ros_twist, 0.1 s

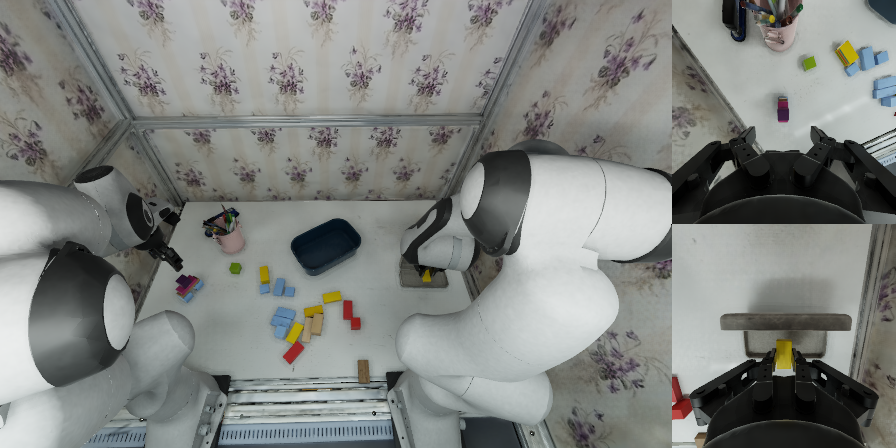R 351 -388 61, -1 0 -100, -3 -100 0, 23. L 324 406 192, 0 0 -100, -48 -88 0, 85. Camera -124 -66 895, 64 -2 -77, -2 -100 1

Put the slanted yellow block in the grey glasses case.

right_twist: {linear: {x: 0.008, y: -0.008, z: -0.077}, angular: {x: 0.00, y: 0.00, z: 0.00}}
right_gripper: {position: 0.000}
left_twist: {linear: {x: 0.000, y: 0.000, z: 0.000}, angular: {x: 0.00, y: 0.00, z: 0.00}}
left_gripper: {position: 0.085}
